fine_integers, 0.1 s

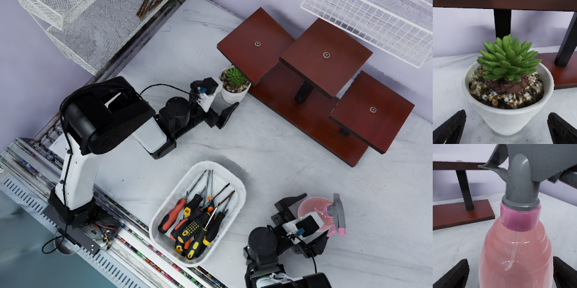R 324 -178 66, 91 -40 -12, -40 -92 2, 91. L 477 191 50, 95 -24 -19, -25 -97 0, 92. Camera 148 -5 759, 26 17 -95, 57 -82 0
32439,-17759,6642,21135,-4191,18718,9122,47713,19105,4967,22958,-2904,18899,9160

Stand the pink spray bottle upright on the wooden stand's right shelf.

32441,-17756,6657,21129,-4171,18714,9121,49844,18464,4815,23016,-2961,18875,9160
